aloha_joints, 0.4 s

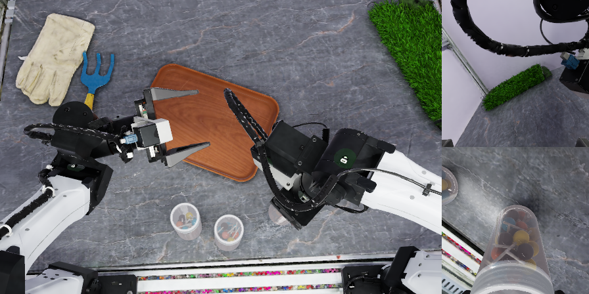R joints 55 82 69 -73 -1 11, 141 -97 147, 2 8 -100, 68 -73 -5, 56. L joints -16 77 29 52 64 26, 264 71 254, 18 -98 4, -85 -18 -49, 83. Camera -17 46 864, 35 -2 -94, -4 -100 1
[-0.272, 1.340, 0.511, 0.912, 1.109, 0.450, 0.88, 0.960, 1.425, 1.206, -1.280, -0.020, 0.195, 0.60]

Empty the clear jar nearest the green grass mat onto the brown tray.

[-0.272, 1.340, 0.511, 0.912, 1.109, 0.450, 0.87, 0.719, 1.334, 1.373, -1.202, -0.221, -0.017, 0.16]
